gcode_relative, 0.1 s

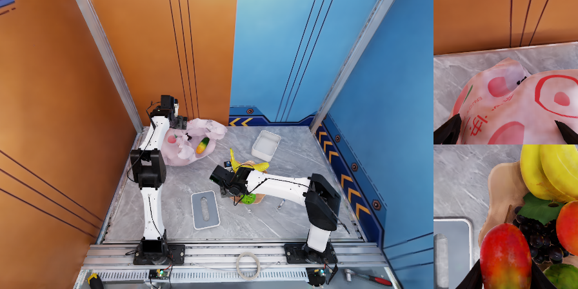R 249 13 99, 41 4 -91, 16 -99 3, 47. L 590 294 192, 63 0 -78, -7 -100 -6, 95. Camera -142 78 876, 65 -1 -76, -1 -100 0

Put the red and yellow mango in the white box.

T1 G91 G1 X0.0 Y-0.2 Z2.3 A0.0 B0.0 C0.0 S42.3
T2 G91 G1 X0.0 Y0.0 Z0.0 A0.0 B0.0 C0.0 S95.1
